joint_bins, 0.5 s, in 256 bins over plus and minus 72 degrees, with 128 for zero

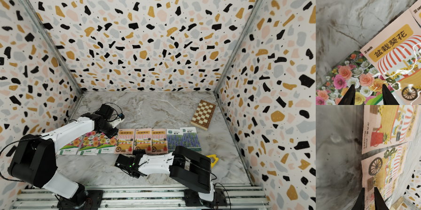R joints 72 111 64 -27 39 -25, 216 25 25, 66 0 -75, 75 4 66, 15. L joints -18 96 62 -41 -1 23, 334 202 64, 27 -7 -96, -64 -76 -12, 40. Camera -57 -59 797, 64 -2 -77, -1 -100 1

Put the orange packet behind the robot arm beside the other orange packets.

134 109 133 99 129 135 93 128 128 128 128 128 128 109
